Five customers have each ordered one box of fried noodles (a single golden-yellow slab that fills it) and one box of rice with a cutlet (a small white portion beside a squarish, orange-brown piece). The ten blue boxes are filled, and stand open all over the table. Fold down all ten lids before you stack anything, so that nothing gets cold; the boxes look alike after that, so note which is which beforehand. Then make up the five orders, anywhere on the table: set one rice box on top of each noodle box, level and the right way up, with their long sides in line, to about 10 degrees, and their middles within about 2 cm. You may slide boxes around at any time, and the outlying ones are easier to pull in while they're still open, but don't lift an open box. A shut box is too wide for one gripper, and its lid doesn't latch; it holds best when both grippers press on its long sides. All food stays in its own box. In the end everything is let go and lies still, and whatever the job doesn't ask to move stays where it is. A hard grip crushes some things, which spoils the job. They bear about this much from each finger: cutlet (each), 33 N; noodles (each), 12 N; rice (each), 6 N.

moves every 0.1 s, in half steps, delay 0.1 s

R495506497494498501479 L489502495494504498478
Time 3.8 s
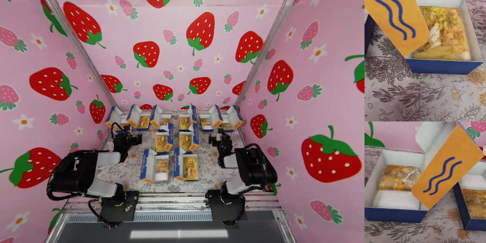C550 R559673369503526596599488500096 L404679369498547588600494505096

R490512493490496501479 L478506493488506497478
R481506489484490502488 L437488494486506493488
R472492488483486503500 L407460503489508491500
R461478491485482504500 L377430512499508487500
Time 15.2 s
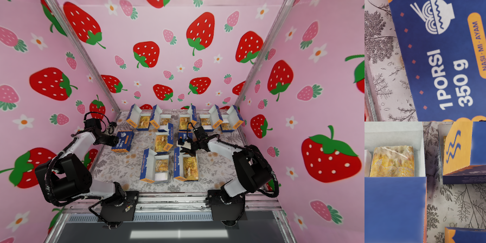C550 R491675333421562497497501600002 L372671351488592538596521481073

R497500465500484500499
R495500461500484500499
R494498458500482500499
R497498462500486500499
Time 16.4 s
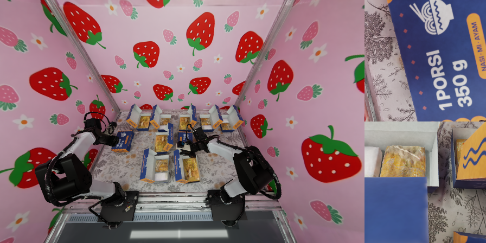C550 R490675329422562493490499600002 L372671351488592538596520481073

R499498494
hold
hold
hold
R499498497497500501540 L500500500500500500460
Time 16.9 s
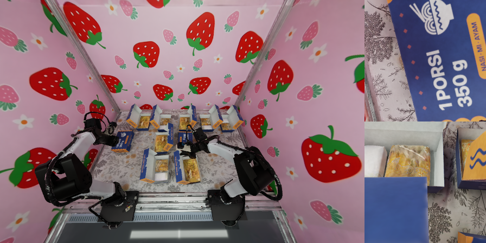C550 R491675328422562492489499599002 L372671351488592538596520481073

R501500496496500499540 L500500500500500500460
R511498498497500498540 L500500500500500500475
R523494508503500495535 L500500500500500500495
R541478510508498488527
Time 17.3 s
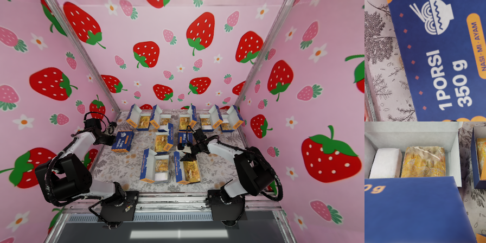C550 R491675323423561484486508599056 L372671351488592538596520481032

R556460513513496480510
R544426517530482465500
R529406514545468451500
R497408508559452441500
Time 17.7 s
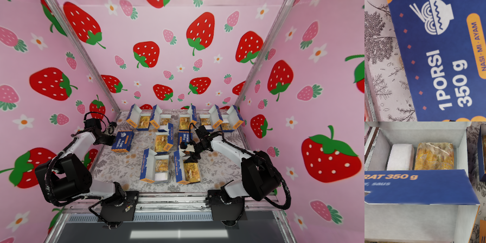C550 R496665322428567482482507598074 L372671351488592538596520481031

R476424496565442435500
R456466487568434434500
R442502490568432437500
R431526492570432441500
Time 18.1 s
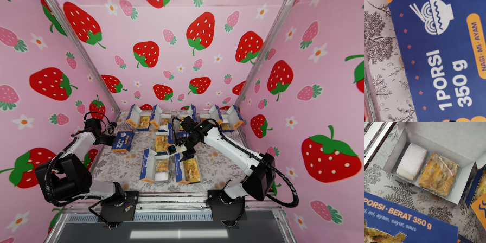C550 R486648315450584482448486584074 L372671351488592538596520481031

R421524500575434449500
R419528513575444463500
R422536523572452475500
R450562539556472484500 L502502497498498499500
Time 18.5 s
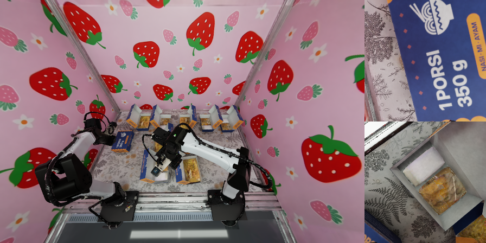C550 R472651304474596491416483552074 L372671351488592538596520481031

R464578551543486493500 L502504494497496498500
R496572560533500498500 L512490482491490492500
R519560558526506498500 L519478467486482486500
R547524563525512502500 L537438455482470481500
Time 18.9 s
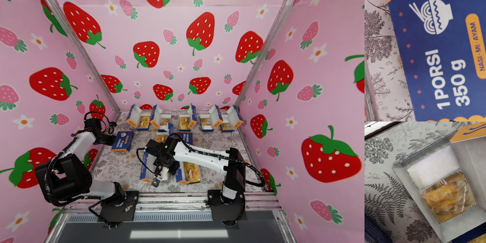C550 R472663302484599498410486541074 L373670351489592538597518483031

R569490570526518508500 L554410444478458476500
R590482574527524510500 L578408437478458476500
R601492576527526510500 L595428426475458476500
R602524575523530506500 L618474405468468479500
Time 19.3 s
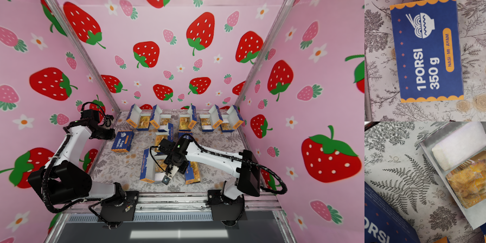C550 R486665305483599500414485549074 L382653349493593536600509497031

R597544574522530503500 L631504397464474481500
R577548568522532500500 L636516396464484488500
R561538564519532501500 L633522397466488494500
R538512573518548502500 L630528399468492498500
